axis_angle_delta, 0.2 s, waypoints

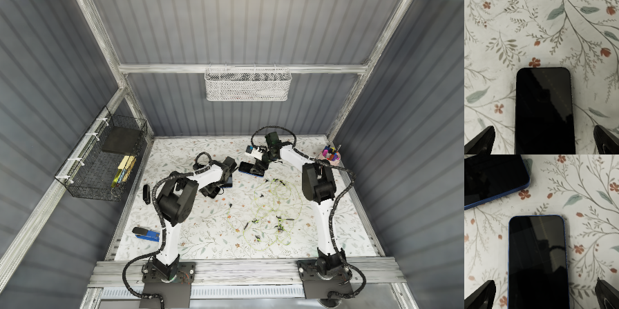R 501 -73 48, 21 55 -81, 94 -33 2, 94. L 383 187 52, 34 50 -80, 83 -56 0, 93. Camera -117 54 894, 63 0 -77, -1 -100 -1

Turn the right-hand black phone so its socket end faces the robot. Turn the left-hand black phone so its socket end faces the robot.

right position: -0.8 0.5 -0.4; rotation: 0.35 0.81 0.46 2.5
left position: 0.0 -0.1 0.0; rotation: -0.39 0.35 0.85 0.2; gripper: 9.4
